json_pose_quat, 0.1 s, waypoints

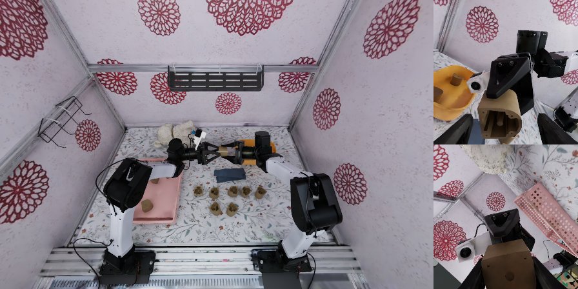R 408 -82 198, 27 93 -25, -68 0 -74, 46. L 404 -47 201, 4 -100 7, -86 0 51, 71. Camera -52 -41 799, 64 -1 -77, -1 -100 0
{"right": {"position": [0.408, -0.082, 0.198], "rotation": [0.600, -0.694, 0.375, 0.130], "gripper": 0.046}, "left": {"position": [0.404, -0.047, 0.201], "rotation": [0.629, 0.599, -0.325, 0.375], "gripper": 0.071}}

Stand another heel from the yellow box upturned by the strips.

{"right": {"position": [0.408, -0.082, 0.196], "rotation": [0.598, -0.695, 0.376, 0.130], "gripper": 0.030}, "left": {"position": [0.406, -0.063, 0.197], "rotation": [0.629, 0.606, -0.318, 0.368], "gripper": 0.032}}
